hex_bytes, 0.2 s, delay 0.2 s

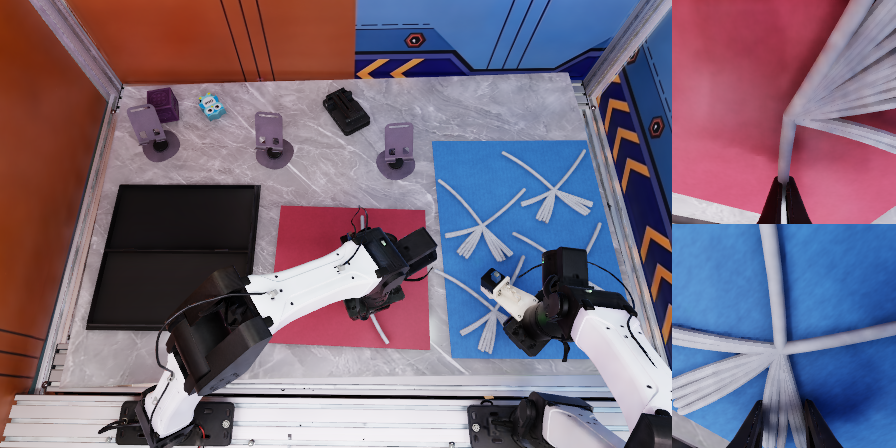R 319 848 150, -6 100 8, 75 -1 67, 29. L 41 830 193, -2 100 -2, 94 3 34, 4. Camera 863, -2 92 40, 100 2 0

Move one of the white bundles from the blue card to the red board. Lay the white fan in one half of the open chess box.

7FB805800800800800FFF8AB75B7DA8008088D3FFF
